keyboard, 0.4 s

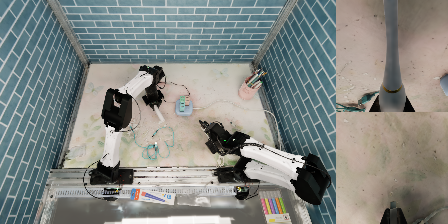R 233 879 323, -9 91 41, 81 -17 56, 8. L -58 857 506, 11 98 -16, 89 -3 46, 23. Camera 930, 1 87 49, 100 -1 0

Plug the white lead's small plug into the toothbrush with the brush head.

R> a12 r20 w5 q7 j1 x8 L> d50 r5 s22 k1 q7 l2 x23
